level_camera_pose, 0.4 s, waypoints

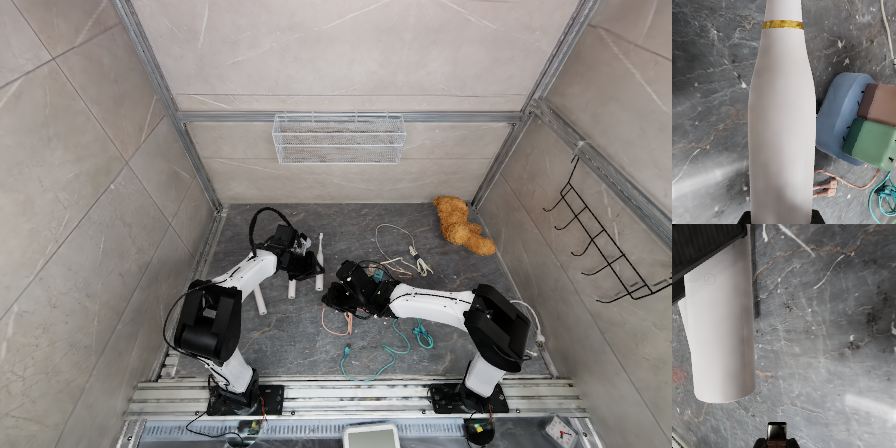R -25 793 370, -65 71 27, 73 68 -2, 9. L -52 782 463, 62 76 20, 77 -63 1, 24. Camera 886, 0 76 65, 100 -1 0
R494698343435571527573568498009 L487696366562576520577437501024

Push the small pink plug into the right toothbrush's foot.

R491696344433568529571570499000 L488696366564575519576435500000
